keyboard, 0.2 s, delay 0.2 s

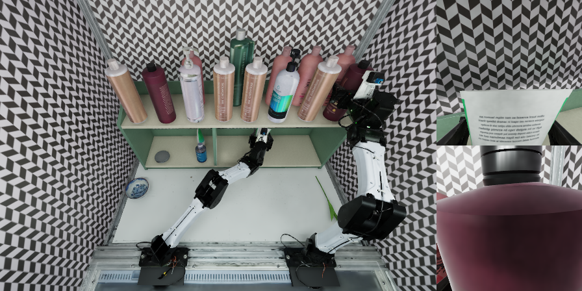R 491 394 603, 7 -12 99, 100 2 -7, 93. L 231 728 670, 26 0 97, 97 1 -26, 77. Camera 899, -1 78 63, 100 1 0

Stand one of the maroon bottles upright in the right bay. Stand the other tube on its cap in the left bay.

L> x1
